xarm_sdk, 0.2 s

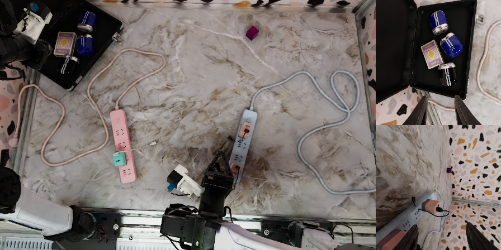R 185 -64 136, 91 -16 -38, 37 -11 92, 60. L 474 421 185, 54 4 -84, -39 -88 -29, 34. Camera 132 8 769, 23 2 -97, 4 -100 -1
right.set_servo_cartesian([185.4, -63.7, 135.6, 112.6, -2.6, 78.9])
right.set_gripper_position(542)
left.set_servo_cartesian([473.9, 421.1, 185.0, -161.1, -27.2, -32.8])
left.set_gripper_position(310)

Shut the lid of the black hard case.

right.set_servo_cartesian([185.4, -63.9, 135.6, 112.6, -2.5, 78.9])
left.set_servo_cartesian([508.8, 444.3, 244.3, -135.5, -30.9, -52.9])
left.set_gripper_position(308)
